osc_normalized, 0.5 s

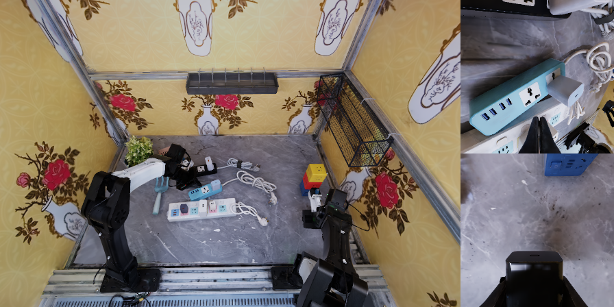R 197 -381 74, 40 -2 -91, -4 -100 0, 48. L 360 83 84, 8 -57 -82, 13 -81 57, 0. Camera -134 -62 882, 65 0 -76, -1 -100 -1

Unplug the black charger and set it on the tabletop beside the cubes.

[-0.026, -0.217, -0.171, -0.020, 0.071, -0.076, 0.89, 0.000, 0.000, 0.000, 0.000, 0.000, 0.000, 1.00]
